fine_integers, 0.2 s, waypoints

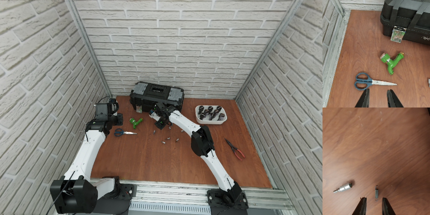R 423 90 44, 19 28 -94, 83 -56 0, 23. L 350 333 234, 71 6 -70, 7 -100 -1, 21. Camera -93 37 870, 64 5 -77, 6 -100 -1
42287,8953,4414,-25957,-13867,-4606,2342,34951,33280,23376,-28605,-1032,-12070,2082

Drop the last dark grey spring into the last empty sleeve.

42428,8694,3019,-25926,-14108,-4316,2386,34960,33278,23378,-28603,-1026,-12076,2126
